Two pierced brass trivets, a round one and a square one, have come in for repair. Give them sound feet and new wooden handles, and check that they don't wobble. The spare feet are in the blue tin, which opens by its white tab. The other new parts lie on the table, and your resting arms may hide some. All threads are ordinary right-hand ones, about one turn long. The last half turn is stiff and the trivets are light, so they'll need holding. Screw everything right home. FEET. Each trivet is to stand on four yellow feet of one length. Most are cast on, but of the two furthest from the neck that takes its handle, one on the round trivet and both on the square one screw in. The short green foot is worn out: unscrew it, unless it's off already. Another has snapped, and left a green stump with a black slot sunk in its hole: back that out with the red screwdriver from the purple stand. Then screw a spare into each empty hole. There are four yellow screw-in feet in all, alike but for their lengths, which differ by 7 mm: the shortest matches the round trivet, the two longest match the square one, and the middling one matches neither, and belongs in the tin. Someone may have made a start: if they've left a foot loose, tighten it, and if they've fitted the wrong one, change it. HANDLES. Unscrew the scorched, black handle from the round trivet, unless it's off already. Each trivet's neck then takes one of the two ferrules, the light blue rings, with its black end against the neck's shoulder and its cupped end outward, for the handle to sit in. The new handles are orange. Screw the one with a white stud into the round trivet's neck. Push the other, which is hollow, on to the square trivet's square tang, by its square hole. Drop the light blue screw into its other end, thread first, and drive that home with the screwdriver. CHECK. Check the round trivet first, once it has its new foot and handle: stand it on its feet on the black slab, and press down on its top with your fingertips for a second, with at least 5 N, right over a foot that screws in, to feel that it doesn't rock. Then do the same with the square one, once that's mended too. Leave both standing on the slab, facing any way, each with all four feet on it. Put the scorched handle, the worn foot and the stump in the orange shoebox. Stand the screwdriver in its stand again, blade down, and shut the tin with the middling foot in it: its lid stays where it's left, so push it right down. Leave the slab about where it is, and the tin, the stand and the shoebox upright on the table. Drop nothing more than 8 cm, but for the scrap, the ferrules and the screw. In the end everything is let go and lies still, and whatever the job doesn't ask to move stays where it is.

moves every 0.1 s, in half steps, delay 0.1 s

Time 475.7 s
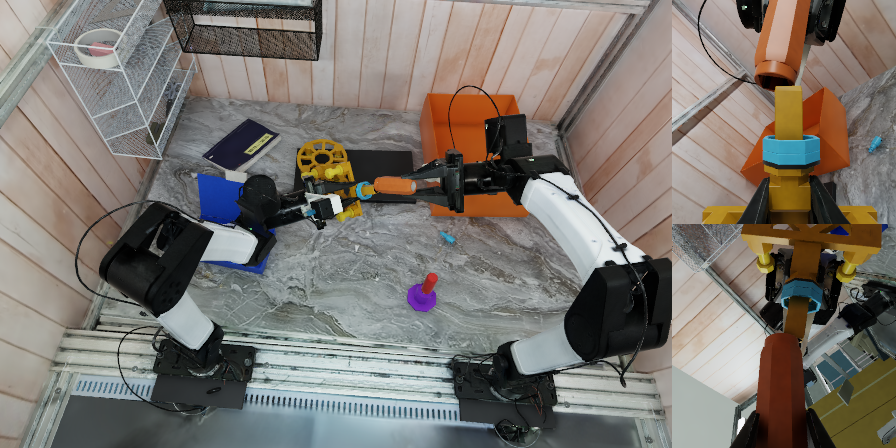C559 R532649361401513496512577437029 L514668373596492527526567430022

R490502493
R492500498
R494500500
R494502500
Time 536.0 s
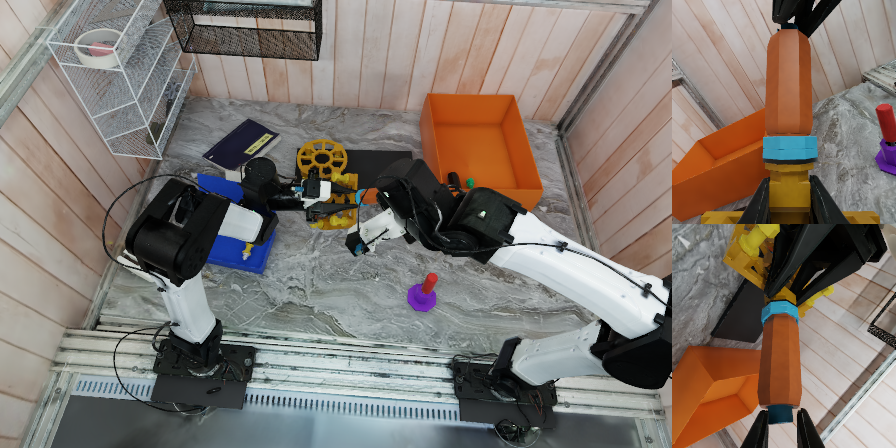C559 R528654359481564575444431545030 L514673371600496495497544410022

R504498499
R504496499
R502496499
R504496499
R504496499
R515482492
R524468482
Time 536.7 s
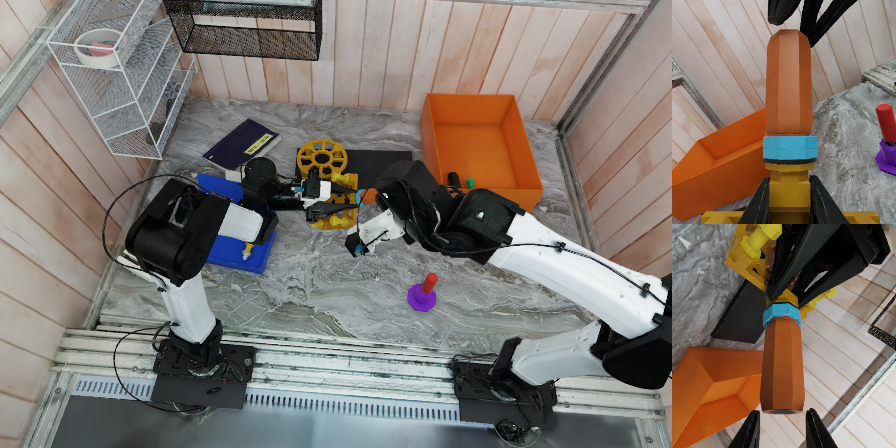C559 R528655359481563575443431545030 L514673371600496495497544410022

R534466477497504503500
R539468474494508507500
R532480476486522521500
R527496479476536533500
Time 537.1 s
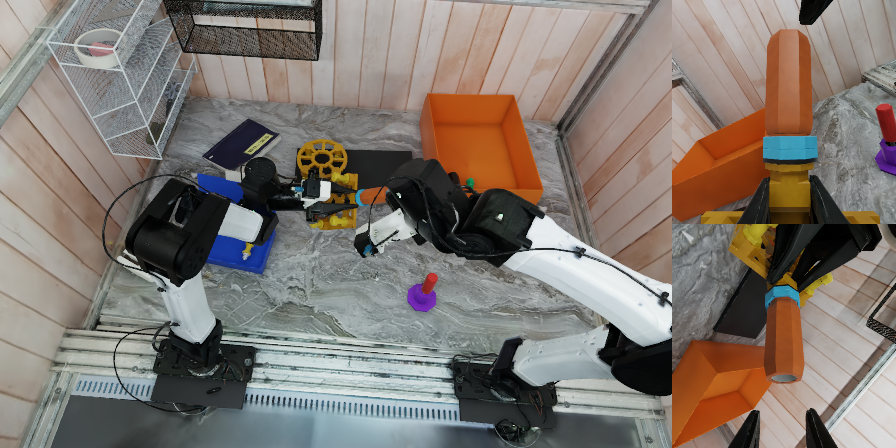C559 R532650356481563575447429547030 L514673371600496495497544410022

R523508480466550544500
R521518479458560552500
R518528480454570557506
R518536480450576558506
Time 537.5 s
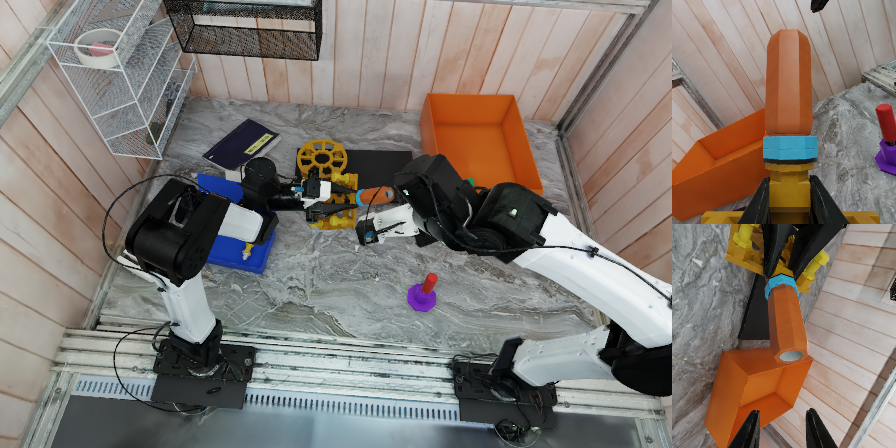C559 R535651354484570570478429567033 L514673371600496495497544410022

R517538478449582560506
R516536475449586560500
R516534475450592558500
R514534475451594554500
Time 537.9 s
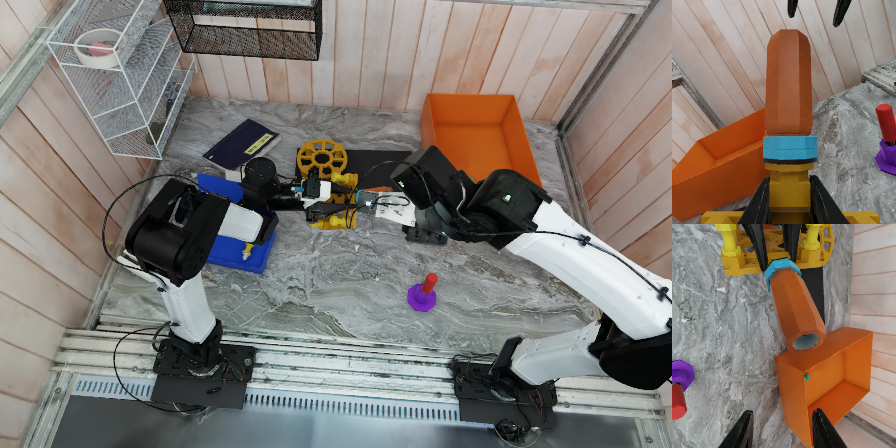C559 R537655352489580559526446580038 L514673371600496495497544410022

R514534475452598550505
R516534473452600549505
R516534473453604545505
R516532475454606543500
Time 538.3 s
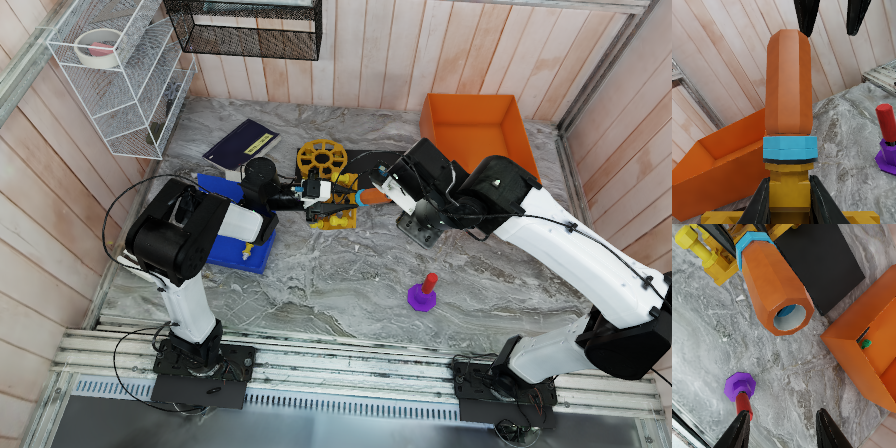C559 R539659350493589546571472565044 L514673371600496495497544410022

R514532475455608539500
R514532473454610535500
R514530473456612529500
R514528473457612527500
